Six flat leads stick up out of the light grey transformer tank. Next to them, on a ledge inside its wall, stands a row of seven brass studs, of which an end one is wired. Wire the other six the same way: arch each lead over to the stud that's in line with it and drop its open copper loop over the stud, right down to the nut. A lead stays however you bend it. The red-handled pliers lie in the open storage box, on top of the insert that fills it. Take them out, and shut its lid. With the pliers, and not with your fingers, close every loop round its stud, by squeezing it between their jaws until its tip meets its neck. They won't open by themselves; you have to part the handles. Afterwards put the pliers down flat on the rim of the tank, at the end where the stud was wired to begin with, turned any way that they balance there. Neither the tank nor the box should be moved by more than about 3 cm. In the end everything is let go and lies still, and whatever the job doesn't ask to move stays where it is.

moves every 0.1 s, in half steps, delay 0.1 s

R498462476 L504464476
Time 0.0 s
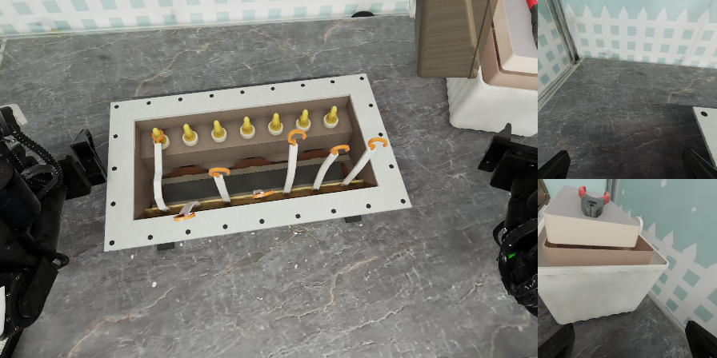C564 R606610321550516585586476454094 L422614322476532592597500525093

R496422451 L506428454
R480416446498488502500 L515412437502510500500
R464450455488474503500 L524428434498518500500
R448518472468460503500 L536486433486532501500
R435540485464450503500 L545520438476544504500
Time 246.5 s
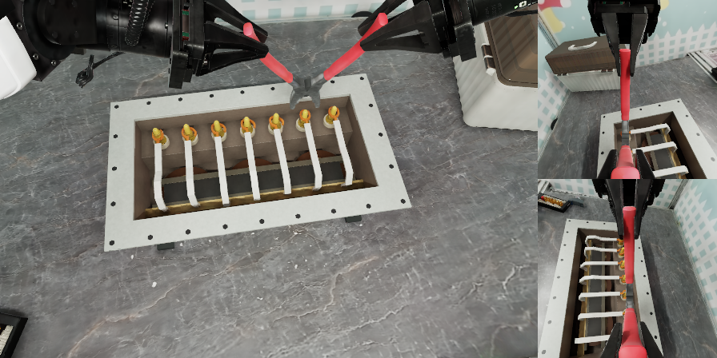C564 R525570327417556506493480598015 L499571326594531511505520402015

R464524517495492512490 L454508496494496501490
R479530516495494512490 L468514499494498499490
R487538517495494512490 L476522500494498499490
R491542517495494512490 L480524500
R493538517497494512490 L480522500
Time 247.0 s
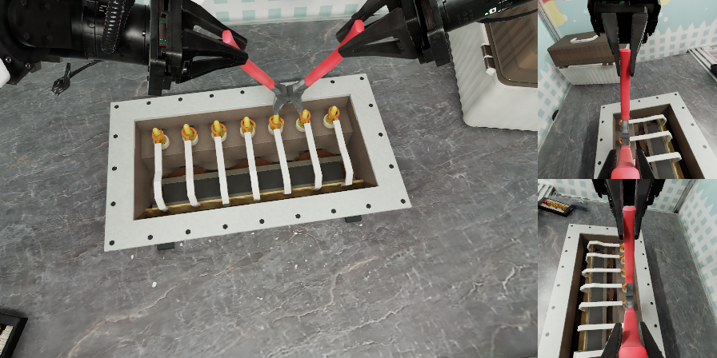C564 R521573327417555503492483598015 L496574324594533512506518402015

R495530518499494512490 L482514502
R495528518501494514490 L482512502
R495528518501494514490 L482512502502498498490
R497526518501494514490 L482510502
R497518518503494512490 L484502503
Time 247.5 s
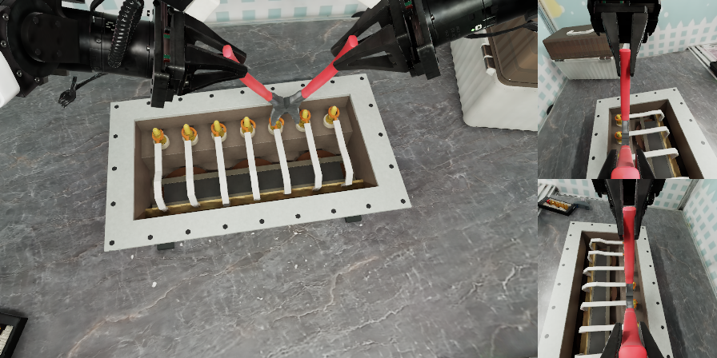C564 R521577326416555501491485598015 L495578324593534512507516401015

R497512518503496512490 L484496503
R497510518503496512490 L484494503
R499510516501496512490 L484494503
R499508516501496512490 L484494503
R499508516501496512490 L486494503
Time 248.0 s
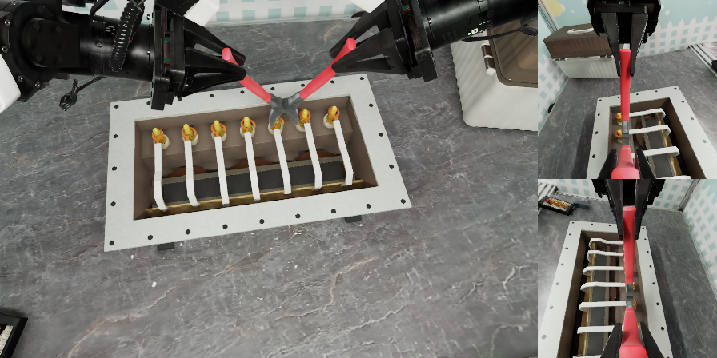C564 R520577327416554501491483598015 L495578324593534513507517402015

R497510512499496510490 L490496501
R499512510498496506490 L496500500
R499514506
R502510504 L502500496
R502506502 L506496497
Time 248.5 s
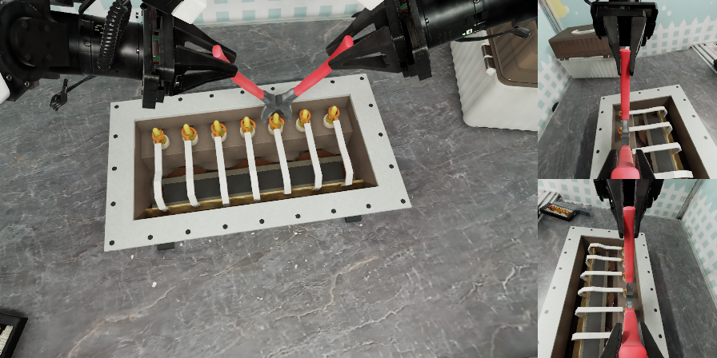C564 R520578328413549499490483598015 L492578325593533514508518402015

R502504502 L506496497
R502504500 L506496497
R502504500 L506496497
R502504500 L506496497
R502504500 L504496496
R502504500 L504496498
R502504500 L502496498
L502496498
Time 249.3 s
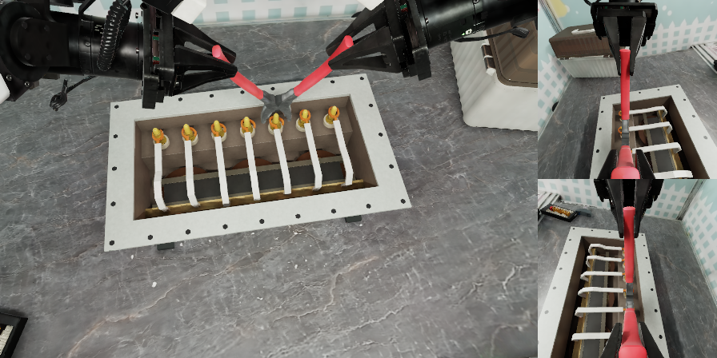C564 R520578328413549499489484598015 L492578325593533514508517402015

R502504502 L502496498
R502502502
R502502502
R502502502
R502504502
R502504502
R502510502 L500506500
R504518502502502500490 L502516502
R504526502 L502524502
R504532502 L502532502500500500490
R504532502 L504534504
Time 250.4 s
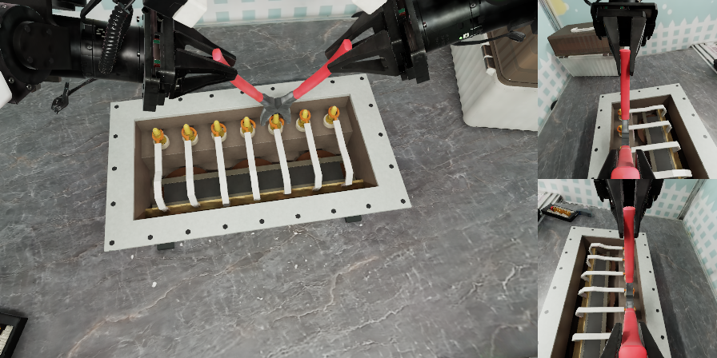C564 R520581328413549498489485598015 L492580325593534514509516402015

R506528502 L504532504
R500518500504502496490 L510524505504502502490
R496508500504502494490 L514514503503502506490
R490502497505502492490 L518506502503502508490
R488498497507502489490 L522504502503502512490
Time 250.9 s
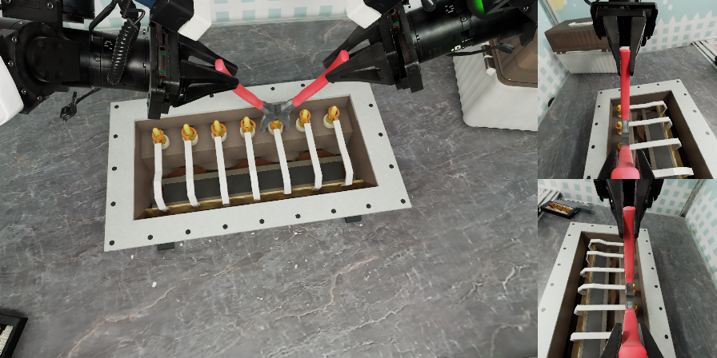C564 R520584328413549498489485598015 L493583325593535514509516402015

R480494494507500491490 L526500498503504510490
R473488492506498495490 L528496496503506506490
R467484489506496497490 L531494493506510504490
R461482487506494499490 L537492491506512502490
R453476484506490501490 L545486488506514501490
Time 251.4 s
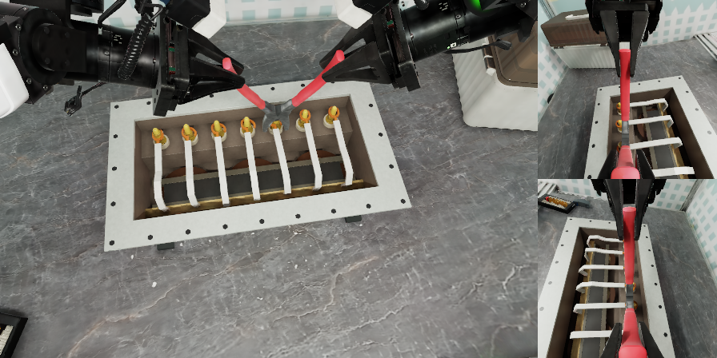C564 R518583328416554500490485598015 L494583325590540514508516402015

R447472482508488505490 L551482486508516499490
R440468479507486509490 L558478483508518499490
R432464476507482513490 L560476481510520497490
R436466477507482515490 L556476481510520495490
R438468477507480517490 L552480480511518493490
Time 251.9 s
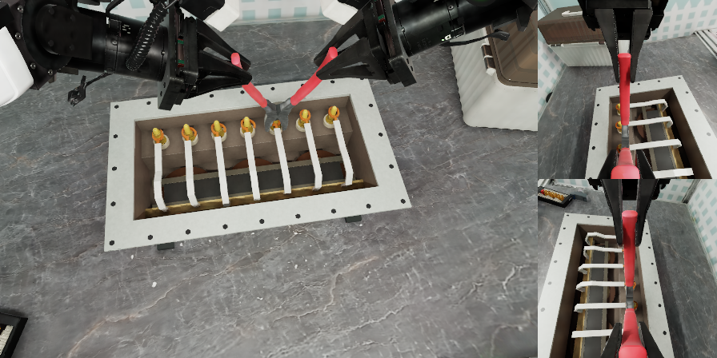C564 R517582328419559501490485598015 L496582325589544514507516402015

R440470477506480519490 L552482480511518493490
R440470477506482519490 L552482480511518493490
R451480482507486515490 L542492483508514497490
R463490485507490511490 L531500489508510499490
R475500490507494507490 L521508492506506501490
R487508493506498502490 L510516495506502504490
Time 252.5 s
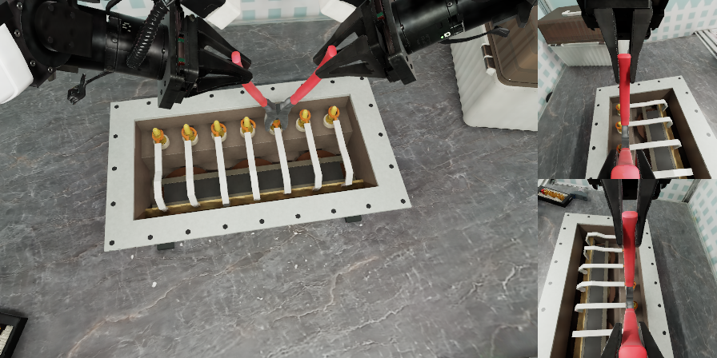C564 R517582328419559501490485598015 L496582325589544514507516402015

R492510495505496506490 L504518494504502498490
R500510498505496510490 L496516496504502494490
R506510499503496514490 L488518497503502490490
R512508501501498516490 L484514497503502488490
R516504501501498516490 L480512496503502486490
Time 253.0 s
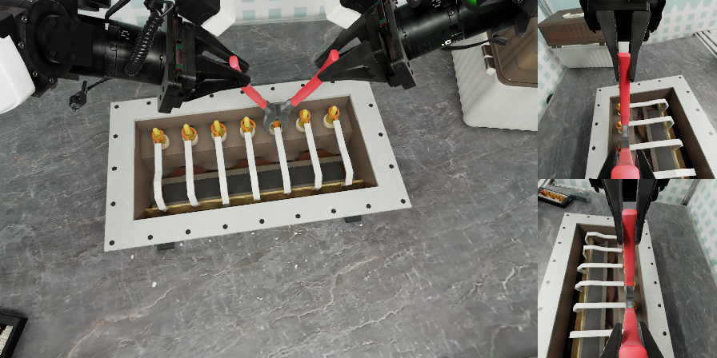C564 R518584328417556500490484598015 L495584325590540513507517402015

R518500500500498518490 L478506496503502484490
R514470499503498516490 L482476497503502488490
R510444501505498512490 L486448497505500492490
R506422501505498508490 L490428497
R504408500505498508490 L490414497
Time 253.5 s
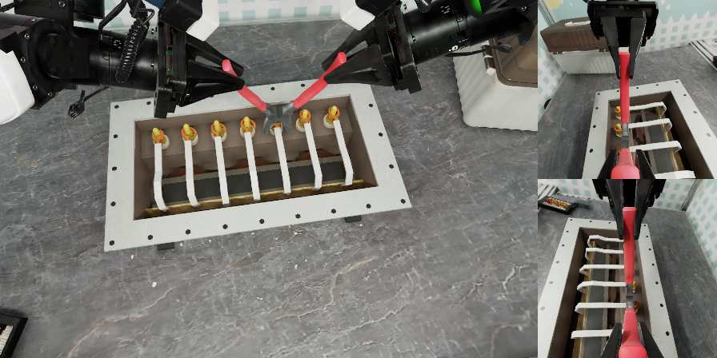C564 R520581329414552500490484598015 L494581326593533512507517402015

R486434497501496508490 L475438492
R471466492498496506490 L461470485496494502490
R457492490494494505490 L450496480494492503490
R450502494496494504490 L444506479494490505490
R448500496498492504490 L441504483496490504490
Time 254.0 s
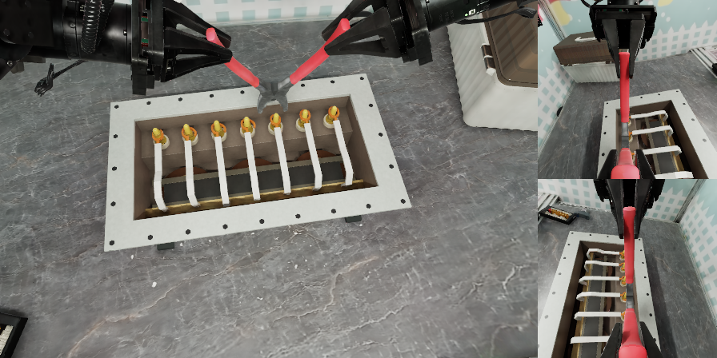C564 R516573328413550499488483598015 L489573325594532514509518402015

R452496498500494504490 L445502483498492504490
R464494499 L457500486500494502490
R478504498 L471508488
R488512499 L481518490
R492518499 L487524493
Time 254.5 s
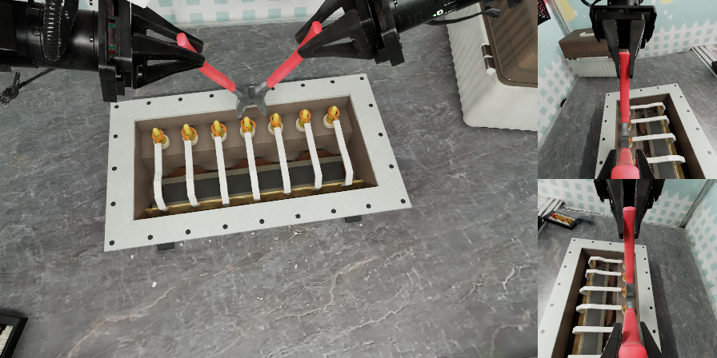C564 R510574328413549496486483598015 L484573324593533516511518402015

R496522502 L489526493
R498516502 L488520495
R498514502 L490518495
R498514502 L490518495
R500512502 L492518495
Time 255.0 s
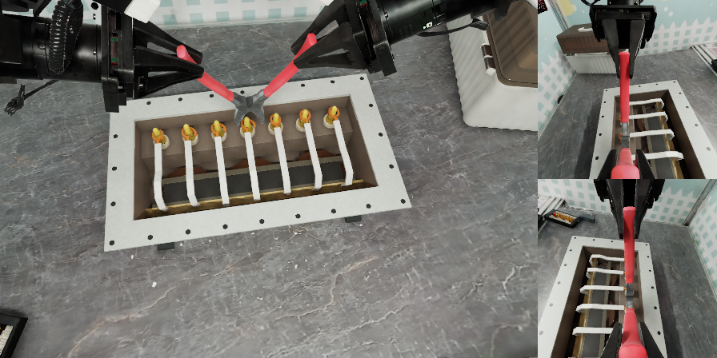C564 R509578328413549495485485598015 L483577323593533516512516402015

R500506502 L492510495
L492506495
L492502495
L494502496
L494502496
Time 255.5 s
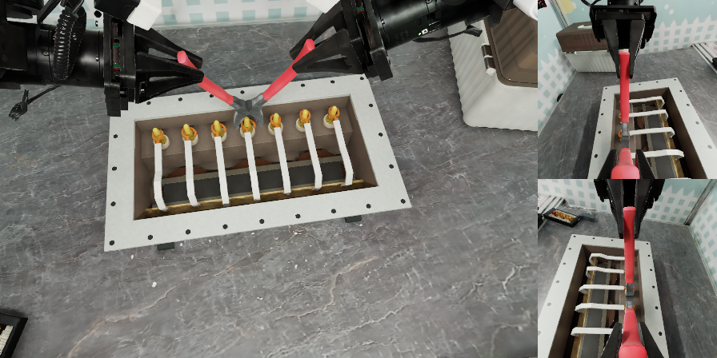C564 R509579328413549494485485598015 L483579323593533517512516402015

R502496500 L494500496
R502492500 L494498496
R502490500 L494496496
R502490500 L496496496
R502492500 L498498498
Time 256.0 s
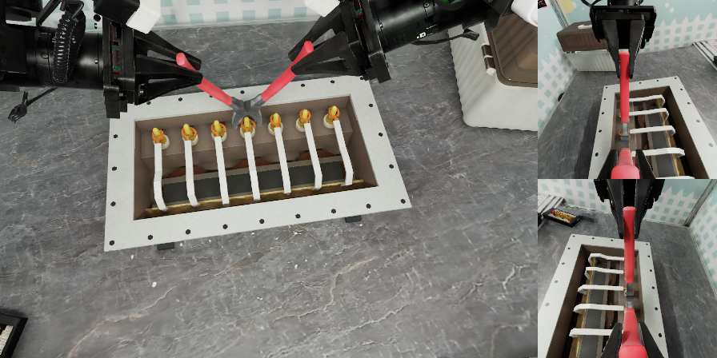C564 R509579327413548495485483597015 L482578323593533517512518402015

R502496500
L498506500
L500506500
L500506500
L500504500
L500504500
L500504500
L500504500
L498504500
L500504500
L500504500
L500504500
L500504500
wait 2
R502502502 L496506502498500496490
R502506502 L494510505501502490490
R502510502 L496516506501502492490
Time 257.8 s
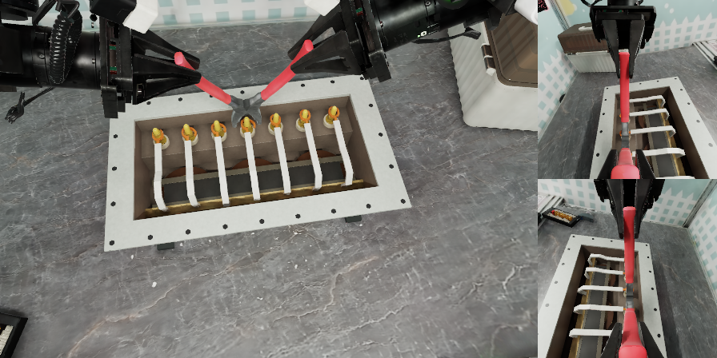C564 R509579327413549495485483597015 L482578323593532517512518402015

R502516502 L498518506
R502520502 L499520506
R502522504 L499522508
R500524504 L501524508
R499524506 L501524510
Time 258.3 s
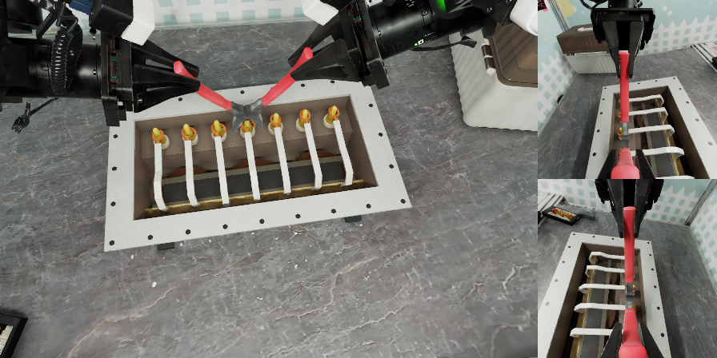C564 R509582327413549495485483597015 L481581322594530517512518402015

R496516504500500496490 L505518508500500502490
R490510503501500492490 L511510509500500504490
R484504501503500490490 L515506509499500508490
R482502500503500488490 L519504510499500510490
R476500498503496492490 L521502510499500510490
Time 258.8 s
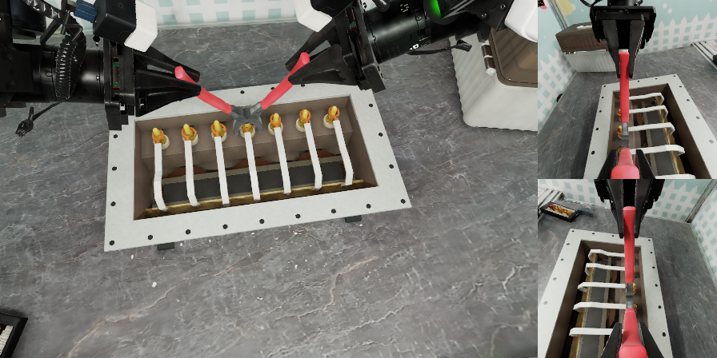C564 R508583326415552496485483597015 L482583322593532517512518402015

R470496495502494496490 L527498508501502508490
R464494493502490500490 L530496506501504506490
R459494491502488504490 L534496505501506506490
R451488488501486506490 L538492503502508504490
R441484485501482510490 L542488502502510504490
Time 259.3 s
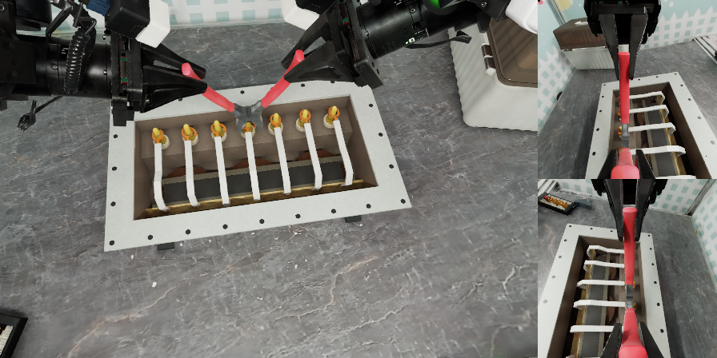C564 R507581326418557499486482597015 L484582322592536517511519402015

R433480480501480512490 L546486500502512502490
R428476478501476516490 L550482496502514500490
R430478476500476518490 L549484494502514496490
R434480476502476520490 L549486494504516496490
R436482477502476522490 L549488494504516494490
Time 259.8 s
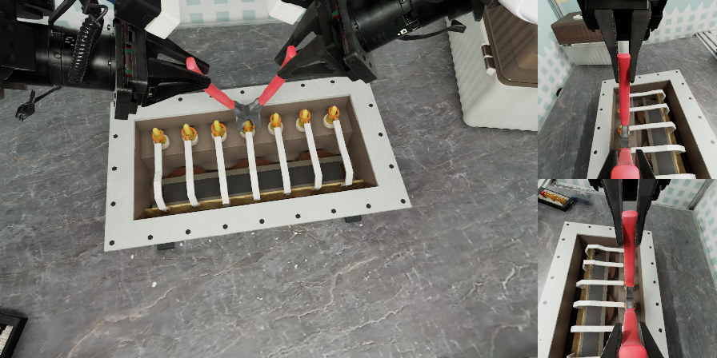C564 R505580326420561499486483597015 L484581323590540517511518402015

R438482477502476522490 L549486494504516494490
R449492482502480518490 L537496495504512496490
R463500487501484514490 L526504498502508498490
R474510494501490508490 L516512501502504500490
R486520499502494504490 L508520503500500502490
R492522499499492510490 L500522504500500498490
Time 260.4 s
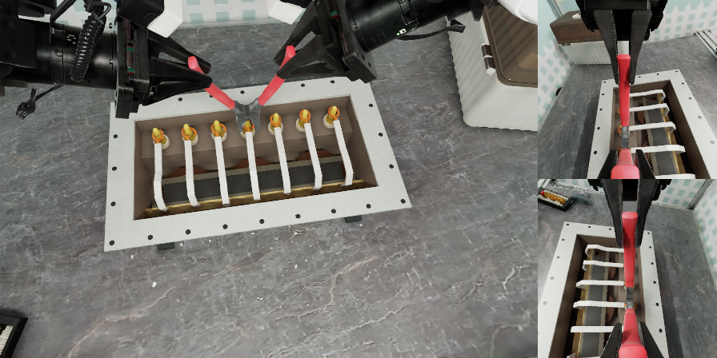C564 R505581326420560499486483598015 L485581323590540517511518402015

R500520502499492514490 L494520503501500492490
R504516502498492518490 L488516505501500488490
R512512503496492520490 L488510503501502486490
R516506505498494520490 L486502503501502486490
R519500508500494520490 L481498506503500484490
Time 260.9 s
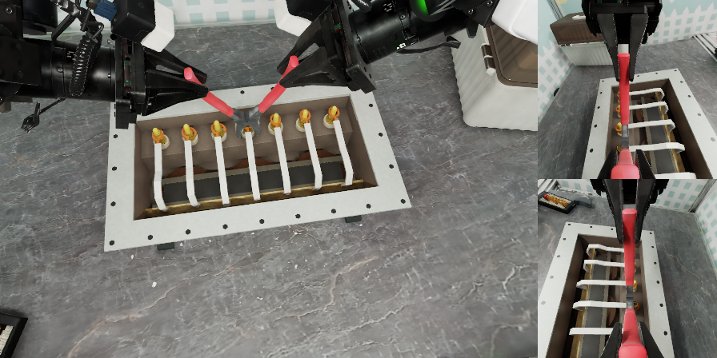C564 R506585326417555496485485598015 L483584322592535516511516402015

R515474507503496516490 L485472507505500488490
R511450507503498510490 L491448507505500492490
R507430507503498506490 L495428508
R507414507503498506490 L497412508
R490438503501496506490 L482436500502496500490
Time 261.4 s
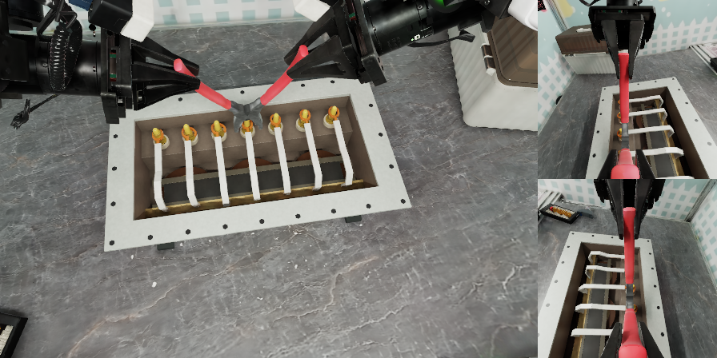C564 R508576327414551497486482597015 L482576323594529516510519402015

R470472497498492506490 L466470493498492502490
R456502498494490503490 L453498490494490503490
R448512502494490503490 L447508491492488505490
R444516501494490503490 L446512493494488505490
R448514500496490502490 L451510492494488505490
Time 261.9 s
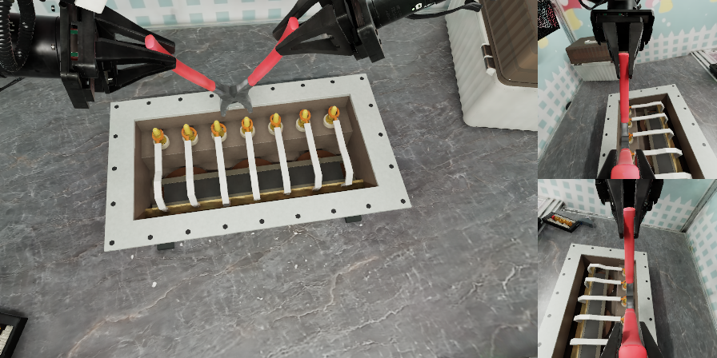C564 R502571326414550495484482597015 L475571321595527518513519403015

R458512502498492502490 L460508495496490506490
R472518504498494502490 L472514500496492506490
R484528505496494504490 L484522501496494506490
R487534507498496504490 L488528503496494506490
R489538507498496504490 L490532505496494506490
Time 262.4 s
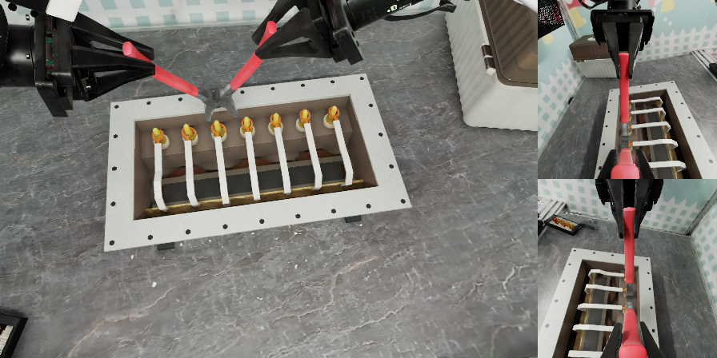C564 R498572325414551493482483597015 L471573320594527519515518403015

R491532509 L492526505498494506490
R493524509 L493518507502494504490
R493522509 L493518509502496504490
R495520510 L493514507502496504490
R495514508 L493508507502496504490
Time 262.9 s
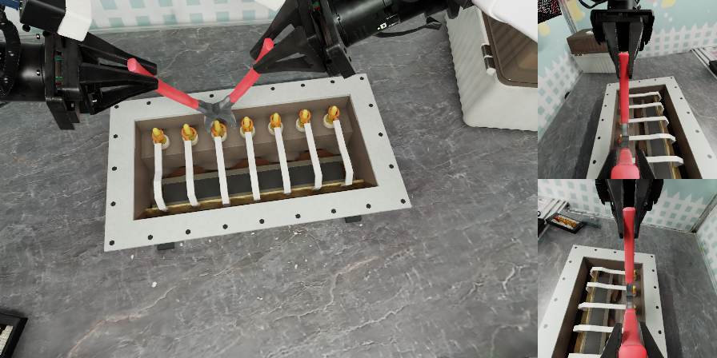C564 R497577325414550491481484597015 L470577320594528520515517403015

R497510508 L495504508
R498506506 L495502508
R498504506 L495500508
R498504506 L495500508
R498504506 L497500508
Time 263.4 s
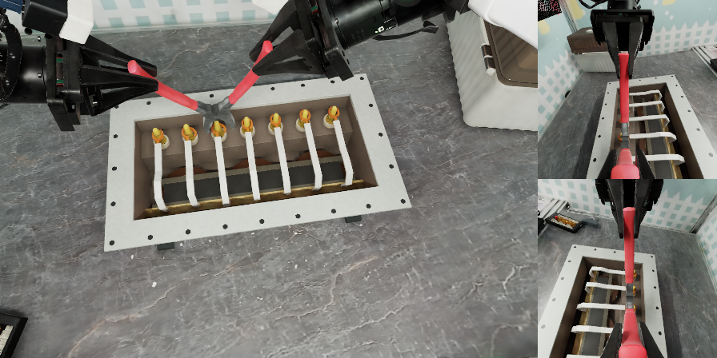C564 R497578325414550491481484597015 L470578320594528520516517403015

R498504506 L498500506
R498504504 L498500506
R498504502 L498500504
R500504502
R500504500
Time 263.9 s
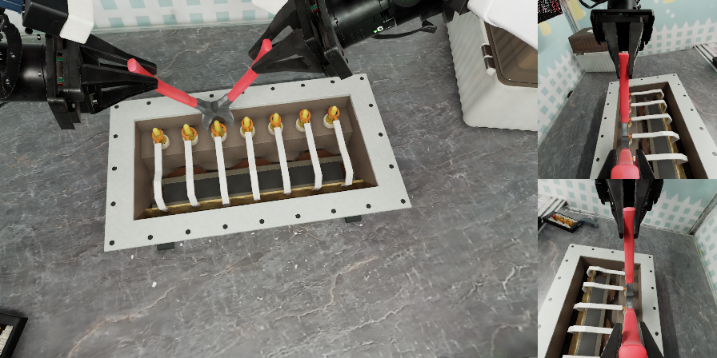C564 R497578326413549492481482597015 L470578321594528521516519403015

R500504500
R500504500
R500504500
R500504500
R500504500
R498504500
R498504500
R498504500
R498504500
hold
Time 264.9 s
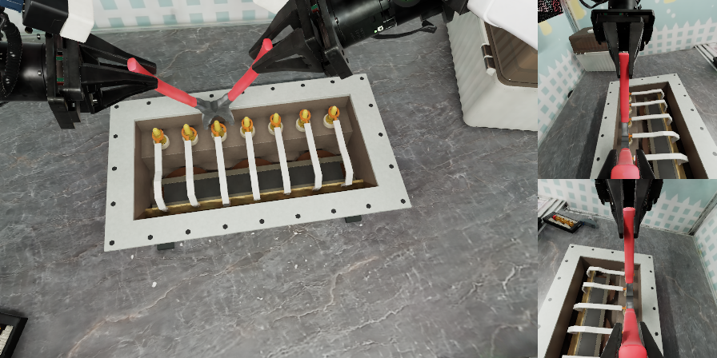C564 R497578326413549492481482597015 L470578321593529521516519403015

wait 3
R500506500 L500504498
R498512502500498502490 L500510498
R500518502 L500516498
R500524502 L502522498
R500526502 L502526498
R498524502 L502524500
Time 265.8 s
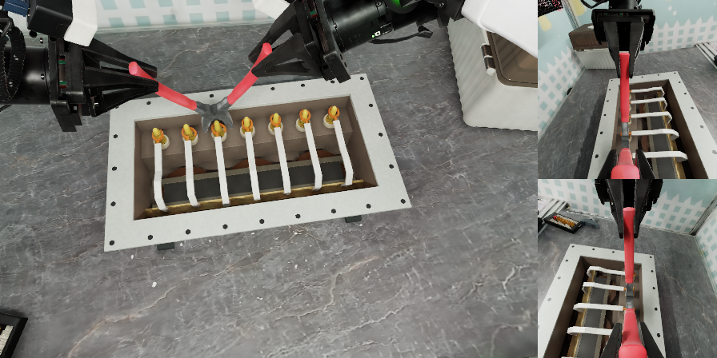C564 R497580326413548491481484597015 L470580321593530522517517403015

R500524502 L502524500
R500524502 L502524500
R494516499502500496490 L508518501502502502490
R490506497505500492490 L514508501502502504490
R484502495505500490490 L518504502503502506490
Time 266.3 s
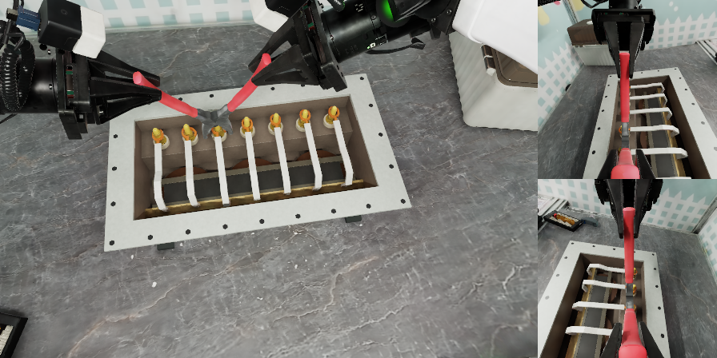C564 R497584326413548490480484597015 L470583320592531522517517403015

R480496494505500488490 L520500500503502508490
R475488492507498491490 L524492500505504506490
R467482489508496495490 L526486498505506506490
R461478485508494497490 L532484499508510505490
R455476482510492499490 L534480499508510505490
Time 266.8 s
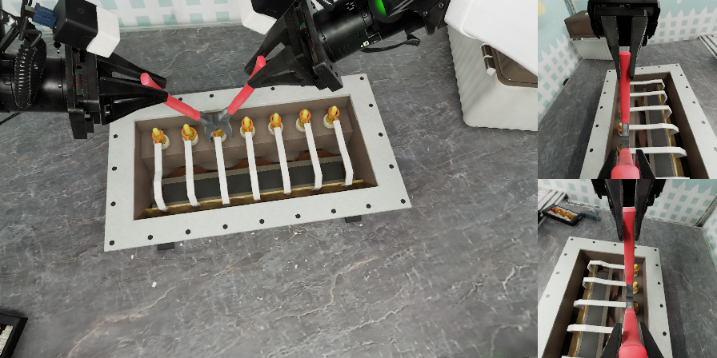C564 R495584326416553490480486597015 L472583321590537522518515403015

R446470477510488503490 L538476497510514501490
R438464471509484507490 L545472494512516497490
R431458466511480511490 L551468492513520493490
R423454459511478515490 L557464489515522491490
R427456460511478517490 L555464489515524489490
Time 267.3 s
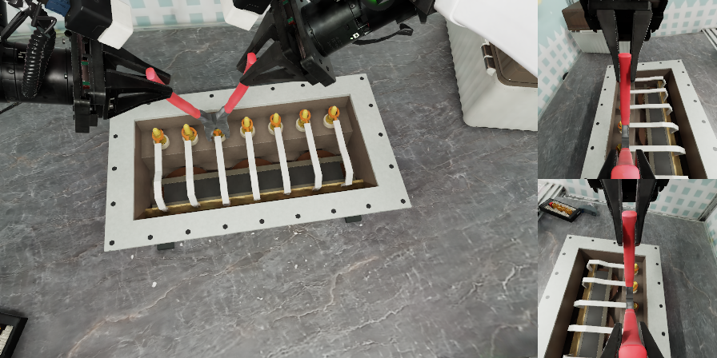C564 R493583326419558491480486597015 L473582321588543523519514403015

R431458462510478519490 L553466488515524487490
R429460460510478519490 L553468488515524487490
R429462460512478519490 L553472488517524487490
R429464460512478519490 L553472488517524487490
R429464460512478519490 L553472488517524487490
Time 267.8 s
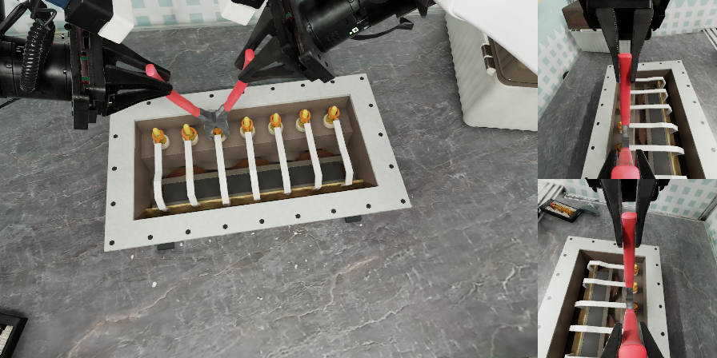C564 R493582326419558491480487597015 L473581321587543523519514403015

R439472467511482515490 L547480490515522489490
R448480472511484513490 L539488491515518491490
R458488478511488511490 L533494493515516493490
R467496483511490507490 L525500494512514495490
R475504488510494505490 L518508496512512497490
R485510493510498501490 L512512497510510497490
R492510495508496505490 L504512496511510493490
R498508498507496509490 L498508496513510487490
R506508501505496512490 L494508496511510483490
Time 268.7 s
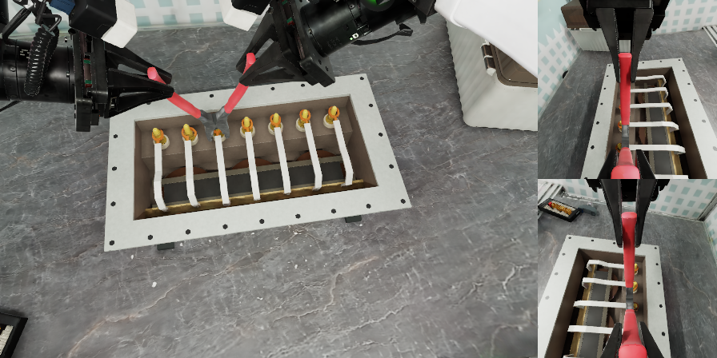C564 R494583326418557491480486597015 L473583321588542523518515403015

R510506503505498514490 L490508495512510481490
R514504503505498512490 L488506497512508481490
R516502503503498512490 L484504497512508479490
R512476503505500506490 L490478497511508483490
R508450501506502502490 L496452498511508487490
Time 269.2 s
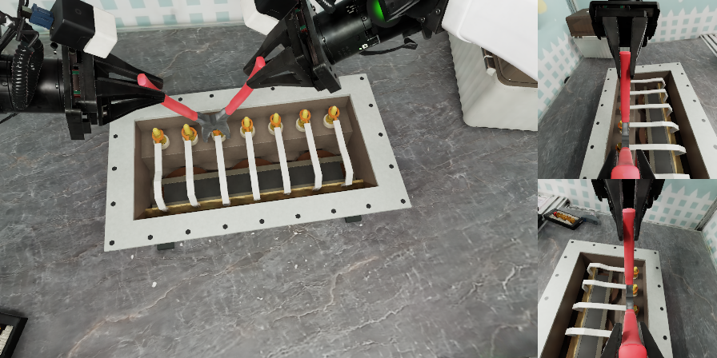C564 R496585326413548489479486597015 L470584321591535523519515403015

R506430501506502499490 L498432500511508491490
R506412501506502499490 L500416500511508491490
R492438499504500500490 L488438495507504493490
R479474492498496502490 L477472486500502496490
R467500489494496501490 L467496481496500498490
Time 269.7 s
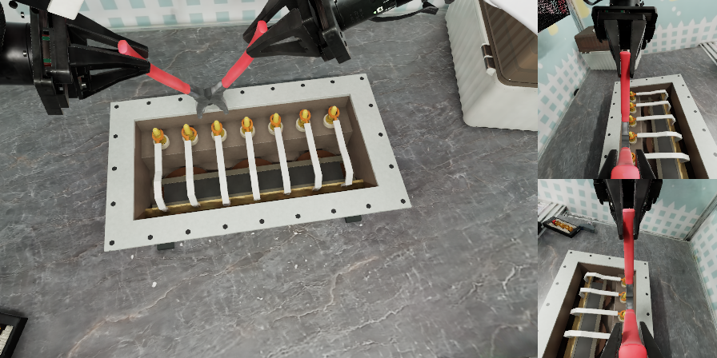C564 R495572327412547491480481596015 L468572321592531524519520404015

R458506493496494502490 L461502483498498502490
R456502494500494502490 L461496485
R460498499504494502490 L463492489506498502490
R470498497 L473492492506500501490
R484506499 L486502495506502501490
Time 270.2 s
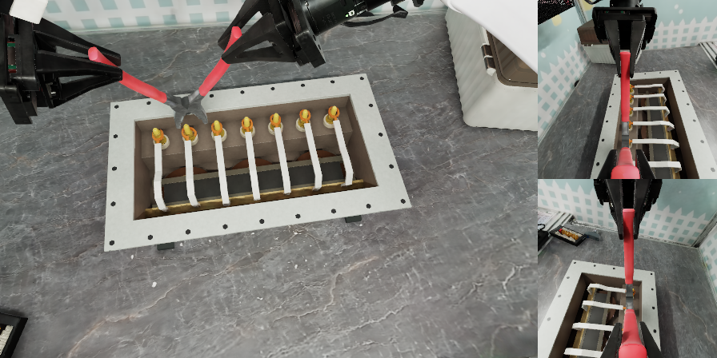C564 R488574326412545485477485596015 L461573319590534526522516404015

R492510499 L494508496506504499490
R496510502 L496508498508504499490
R496516502 L496512498506504499490
R498520500 L498518498506504497490
R500518500 L500518496506504497490
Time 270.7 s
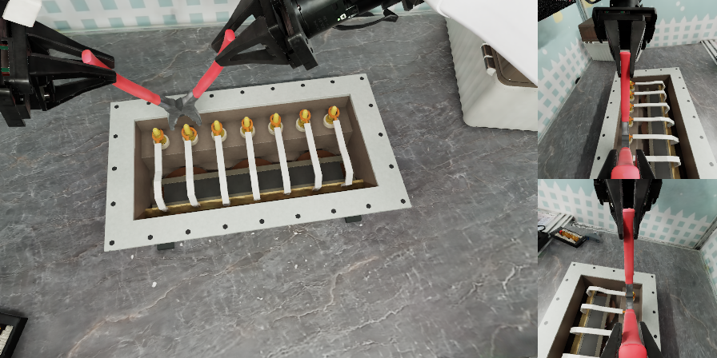C564 R487575326411544485476485596015 L460574319590535527523516404015

R500518500504502498490 L500518496506506497490
R502516500506502499490 L502516498508506495490
R502512500506502499490 L502512498508506495490
R504504498506502497490 L504506496511506493490
R506496499508504497490 L504498498511508493490
